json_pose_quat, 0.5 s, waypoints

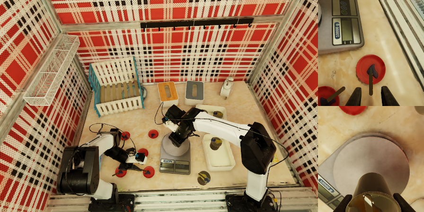R 276 -2 95, 13 14 -98, 73 -68 0, 53. L 150 187 59, -19 -69 -70, -97 25 1, 25. Camera -128 67 885, 62 3 -79, 1 -100 -3
{"right": {"position": [0.276, -0.002, 0.095], "rotation": [0.038, -0.913, -0.396, -0.087], "gripper": 0.053}, "left": {"position": [0.150, 0.187, 0.059], "rotation": [0.313, 0.565, -0.727, 0.234], "gripper": 0.025}}

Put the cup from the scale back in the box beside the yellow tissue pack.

{"right": {"position": [0.213, -0.155, 0.139], "rotation": [0.007, -0.990, -0.095, -0.107], "gripper": 0.047}, "left": {"position": [0.151, 0.187, 0.059], "gripper": 0.026}}
